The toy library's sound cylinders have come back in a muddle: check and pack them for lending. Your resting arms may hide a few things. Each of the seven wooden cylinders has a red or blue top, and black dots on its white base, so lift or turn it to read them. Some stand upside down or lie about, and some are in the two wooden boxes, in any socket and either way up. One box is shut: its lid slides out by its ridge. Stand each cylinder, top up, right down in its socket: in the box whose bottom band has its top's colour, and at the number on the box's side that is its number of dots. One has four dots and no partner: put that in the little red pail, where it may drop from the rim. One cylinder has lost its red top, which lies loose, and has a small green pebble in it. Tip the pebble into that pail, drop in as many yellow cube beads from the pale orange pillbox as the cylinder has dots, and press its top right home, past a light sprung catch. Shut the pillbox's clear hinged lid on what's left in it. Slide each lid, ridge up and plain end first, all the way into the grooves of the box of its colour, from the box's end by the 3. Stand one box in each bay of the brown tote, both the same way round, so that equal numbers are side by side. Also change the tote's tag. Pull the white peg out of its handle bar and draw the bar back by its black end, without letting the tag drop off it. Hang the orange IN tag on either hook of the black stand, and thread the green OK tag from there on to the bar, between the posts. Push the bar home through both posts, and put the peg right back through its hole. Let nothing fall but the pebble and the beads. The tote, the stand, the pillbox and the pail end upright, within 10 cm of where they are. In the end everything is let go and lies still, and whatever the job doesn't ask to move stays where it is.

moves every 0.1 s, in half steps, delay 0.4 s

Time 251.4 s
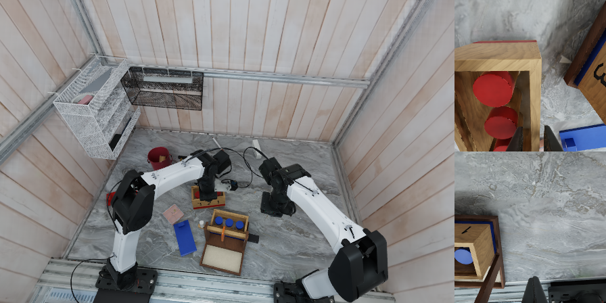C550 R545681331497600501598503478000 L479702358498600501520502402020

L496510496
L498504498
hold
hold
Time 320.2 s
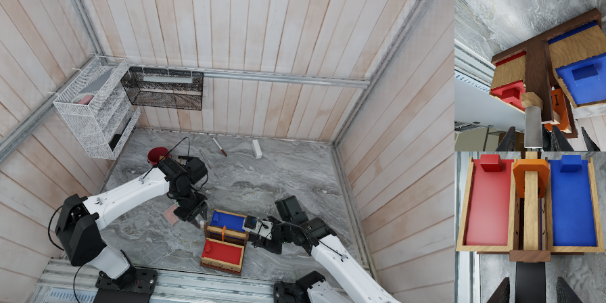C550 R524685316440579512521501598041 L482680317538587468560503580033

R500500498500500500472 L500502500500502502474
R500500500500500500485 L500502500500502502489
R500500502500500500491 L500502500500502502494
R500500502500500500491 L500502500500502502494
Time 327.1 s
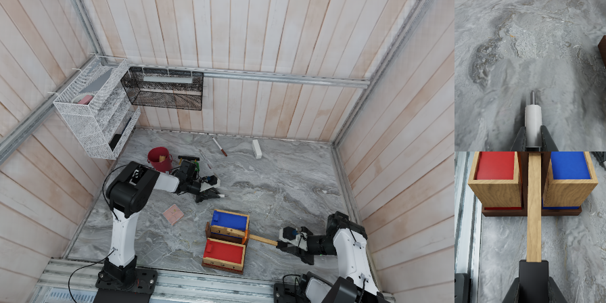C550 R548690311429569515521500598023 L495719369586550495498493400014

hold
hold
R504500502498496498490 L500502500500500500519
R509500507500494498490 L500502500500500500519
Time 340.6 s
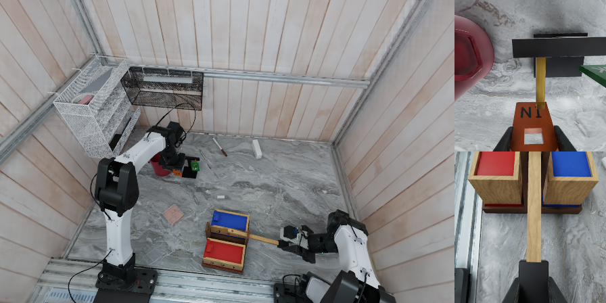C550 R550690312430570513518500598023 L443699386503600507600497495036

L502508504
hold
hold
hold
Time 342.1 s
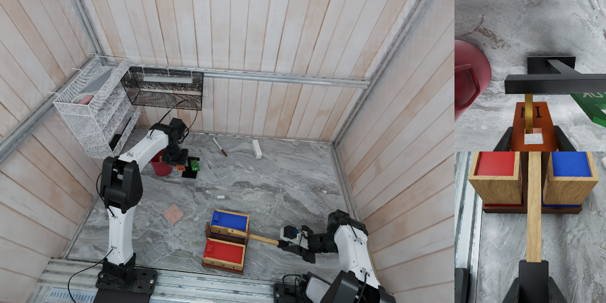C550 R550690312430570513518500598023 L446699392504599511600496497036

L497504492
L497504494
L498504496
L500504498
L498502498
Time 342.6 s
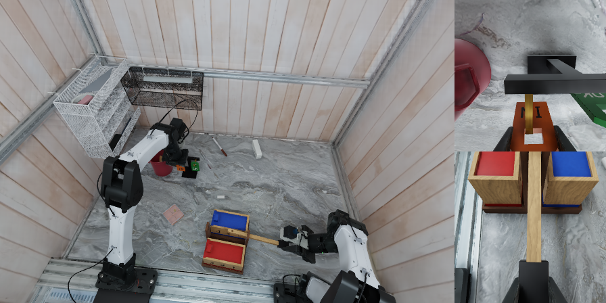C550 R550690312430570513518500598023 L446699392504599511600496497036

hold
hold
L496500502
L492502503
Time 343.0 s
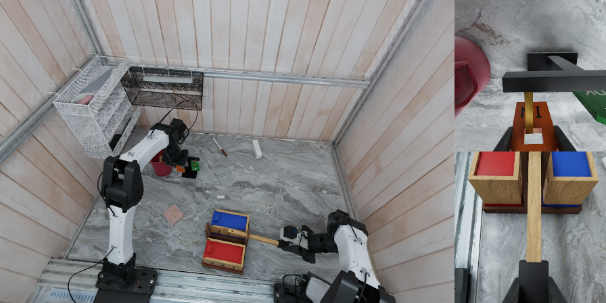C550 R550690312430570513518500598023 L446699391504599509600496496036

L492500503
L496500502
hold
hold
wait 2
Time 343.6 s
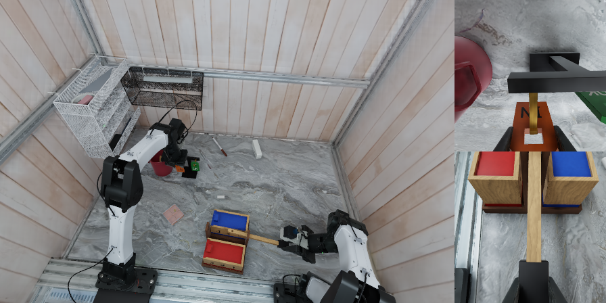C550 R550690312430570513518500598023 L445699392504599509600496496036

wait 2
L503500508
L504500516
L504500520
L502500516
L501500512
L499498512
L499500510
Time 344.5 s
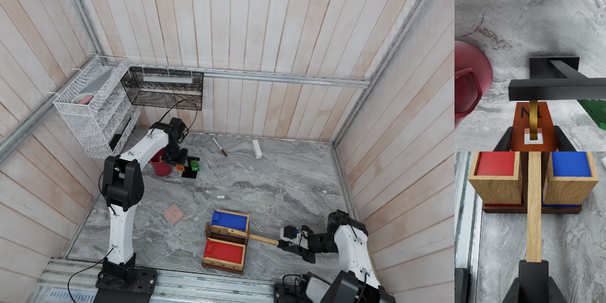C550 R550690312430570513518500598023 L445700394504599510600496496036

L498500504
L496502498
L496500496
L496500498
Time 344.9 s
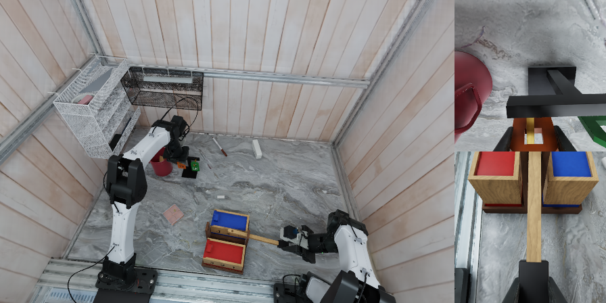C550 R550690312430570513518500598023 L446699397504599510600496495036

hold
hold
hold
hold
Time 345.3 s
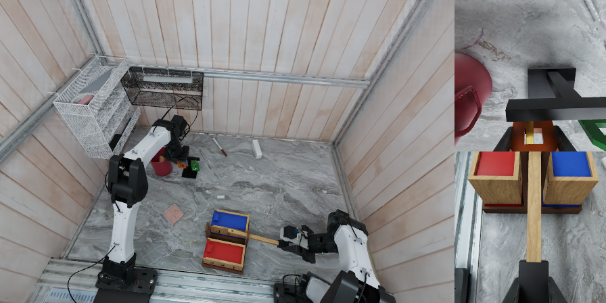C550 R550690312430570513518500598023 L446700397504599509600496495036

hold
hold
L500508500
L498514500
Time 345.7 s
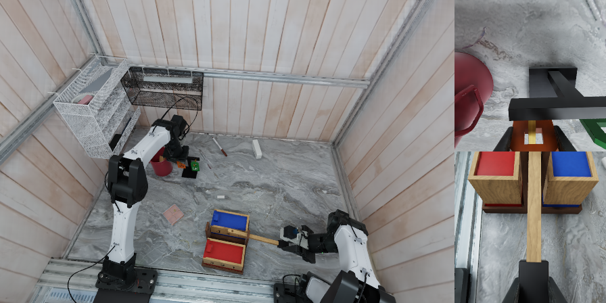C550 R550690312430570513518500598023 L446699397504599509600496496036

L498514500500500502515
L498514496498500502515
L498514496498500502511
L498514496
L498514496
L498514496
L498514496
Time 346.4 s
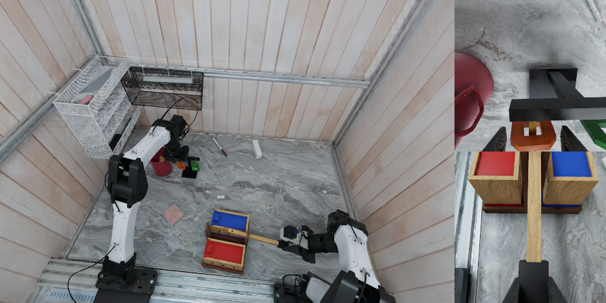C550 R550690312430570513518500598023 L446699397504599509600496496049

L500510496
L499490494
L499472490498500500500
L497454490
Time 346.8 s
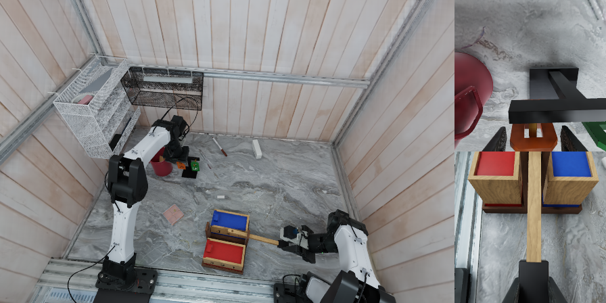C550 R550690312430570513518500598023 L446701397504600509600496496049

L497440492
L500434498
L500436498502500500500
L497454494
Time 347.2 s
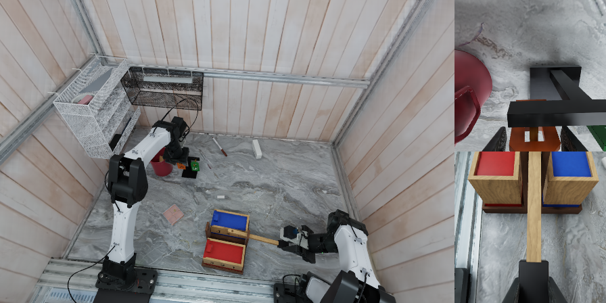C550 R550690312430570513518500598023 L445701396504600507600497496049

L497476492
L523480491504498502500
L550470498512496501500
L565460505518492500500
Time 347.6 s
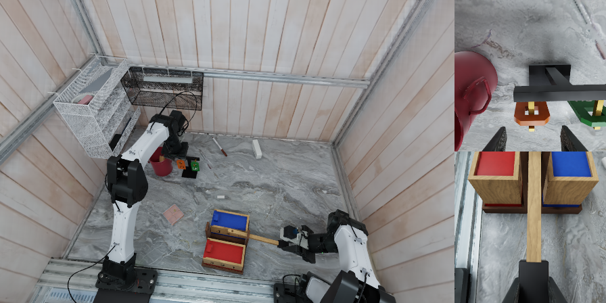C550 R550690312430570513518500598023 L446692397505599511600496496049

L555462504516494500500
L541472505514494500500
L527486505510494501500
L521494504508494503500
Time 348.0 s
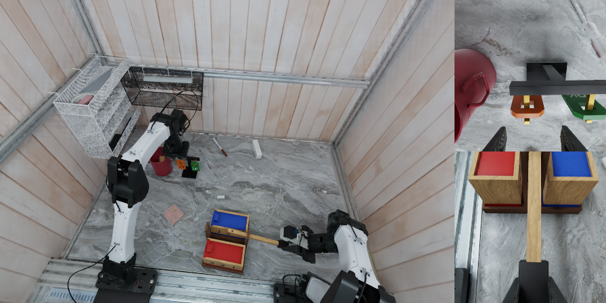C550 R550690312430570513518500598023 L450691395503599510600497496049

L522500499506496503500
L524504495
L520506496
L514504498502496504500
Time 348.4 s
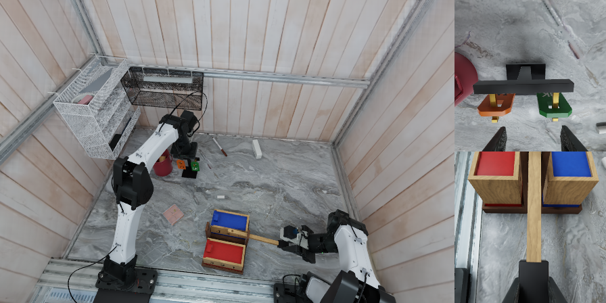C550 R550690312430570513518500598023 L456691396504599514600497496049

L512504501
L514506498
L514506498
L510502499
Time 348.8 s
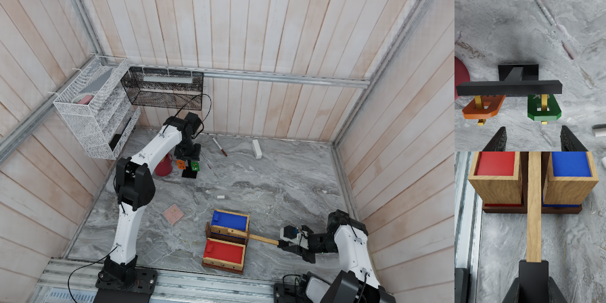C550 R550690312430570513518500598023 L459692395503599514600497495049

L506500499
hold
hold
hold
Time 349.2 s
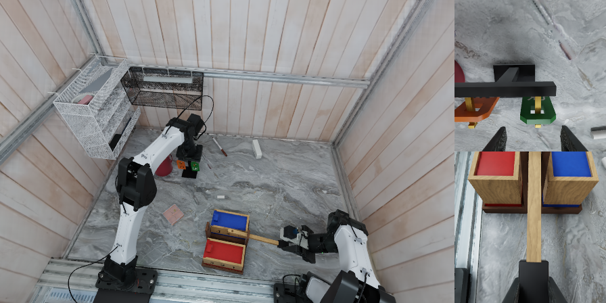C550 R550690312430570513518500598023 L461694394503599514600498496049

hold
hold
hold
hold
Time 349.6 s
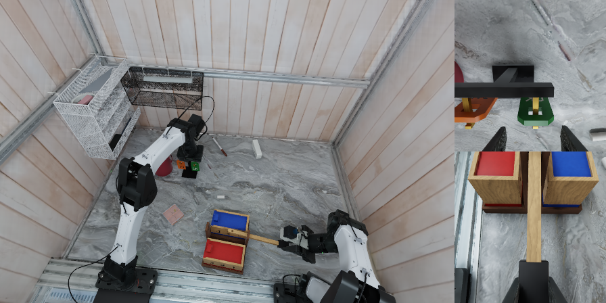C550 R550690312430570513518500598023 L462694394502599515600499497049

L502510502500502500500
L502520504
L504526504
L505522506
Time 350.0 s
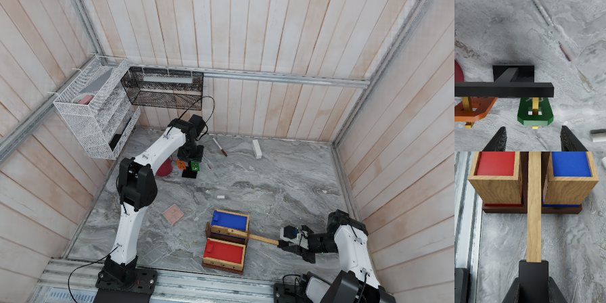C550 R550690312430570513518500598023 L462694394501599515600499497049

L505518507
L505516507
L505520507
L503524506
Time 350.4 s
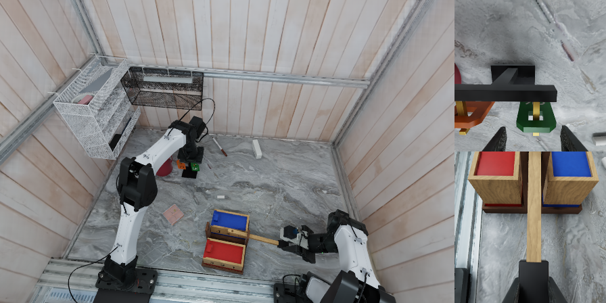C550 R550690312430570513518500598023 L461697394501599514600500497049

L503524506
L502518504
L502512504
L502506504
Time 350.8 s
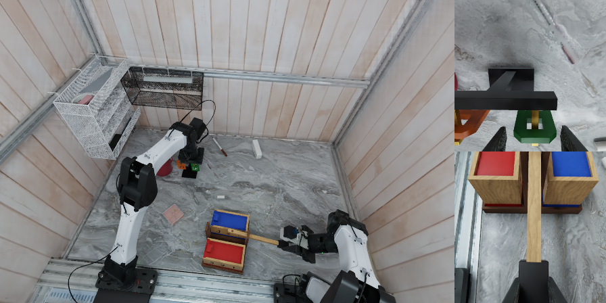C550 R550690312430570513518500598023 L462699395501599515600499497049

L502506502
L502506502
L500506502
L500506502
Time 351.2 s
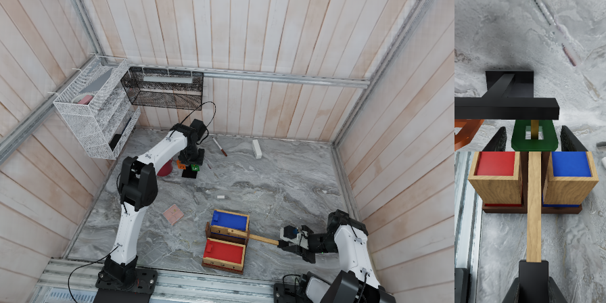C550 R550690312430570513518500598023 L462700395501599516600499497049

L500502502
hold
hold
hold
hold
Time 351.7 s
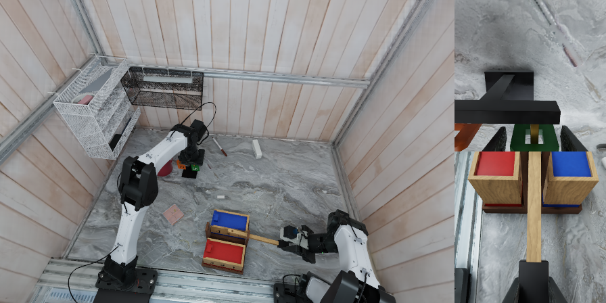C550 R550690312430570513518500598023 L462701395501599515600499497049

hold
hold
hold
hold
hold
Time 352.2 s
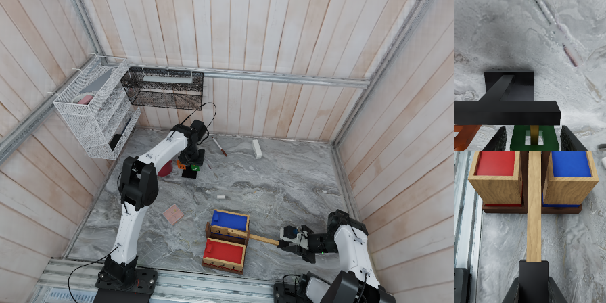C550 R550690312430570513518500598023 L462701395501599515600500497049

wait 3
L502500500500500502477
L502500498498500502477
L500500498498500502488
L500500496498500502492
L498500496500500502492
L500500496500500502492
